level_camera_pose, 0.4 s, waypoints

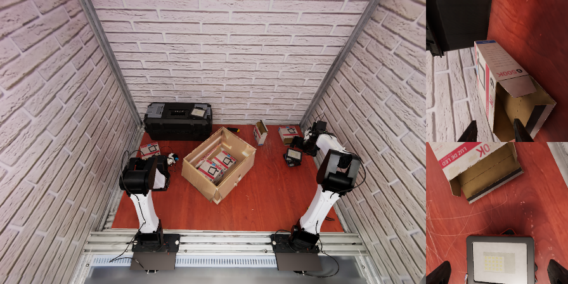R 520 802 603, 2 90 43, 91 16 -38, 93. L -325 845 548, -51 36 78, 18 93 -31, 36. Camera 893, 1 78 63, 100 -2 0
R630701401502590543591516462093 L419711387449536578518593469036

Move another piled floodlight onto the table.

R630707400502590543591516462093 L419711387449536578518593469035
